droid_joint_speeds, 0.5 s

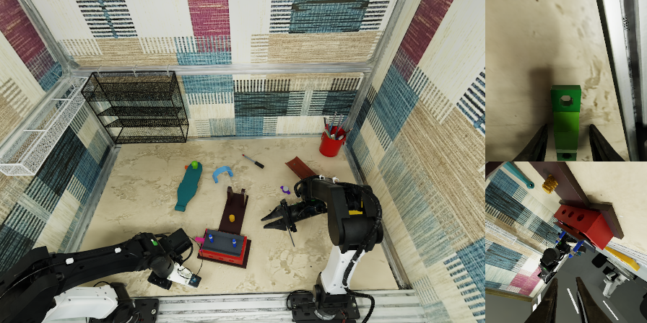R joints 2 103 56 -69 -71 21, 230 -141 124, -17 94 -29, -73 -32 -60, 22. L joints -51 73 30 -47 -1 61, 103 180 15, 0 1 -100, -93 37 1, 45. Camera -122 -65 881, 63 0 -77, -3 -100 -2

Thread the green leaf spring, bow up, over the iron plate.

[0.00, 0.00, 0.00, 0.00, 0.00, 0.00, 0.77, 0.00, 0.00, 0.00, 0.00, 0.00, 0.00, 0.53]
